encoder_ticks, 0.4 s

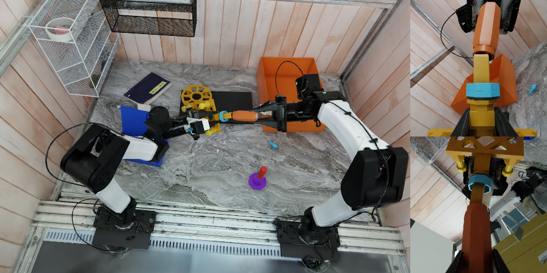R joints 11 89 72 -52 -84 63, 268 -86 285, -13 99 -9, -66 -16 -74, 29. L joints -26 90 30 66 44 37, 297 25 225, 33 -94 8, -68 -30 -67, 22. Camera -186 33 894, 52 3 -85, 7 -100 1
2177,3065,2867,1459,1098,2764,29,1754,3076,2393,2804,2543,2471,22

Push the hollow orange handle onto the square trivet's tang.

2188,3068,2882,1488,1119,2793,17,1753,3076,2393,2802,2546,2472,0
